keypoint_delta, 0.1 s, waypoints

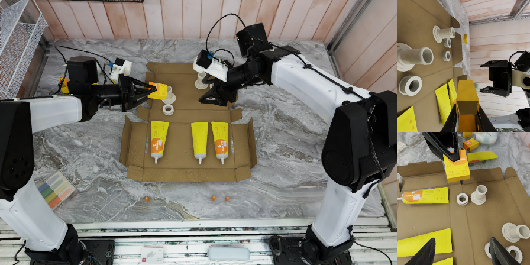R 34 560 422, -75 65 11, 15 1 99, 65. L -120 574 425, 92 26 31, 27 -96 -1, 20. Camera 702, 3 89 45, 100 -3 0

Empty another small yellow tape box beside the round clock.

R500517503509524549561521542 L471484497488546503478533501
